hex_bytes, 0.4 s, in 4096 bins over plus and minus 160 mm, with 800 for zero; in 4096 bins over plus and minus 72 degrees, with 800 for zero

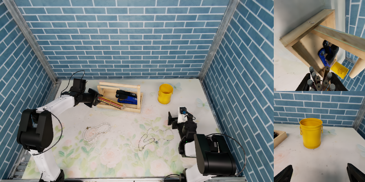R 238 775 488, -6 19 98, 100 -6 7, 93. L -232 776 596, 48 71 51, 35 -69 63, 33. Camera 884, 0 76 65, 100 0 0

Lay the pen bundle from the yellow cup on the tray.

8008008008008008000008867DD99A86786E6B8FFF
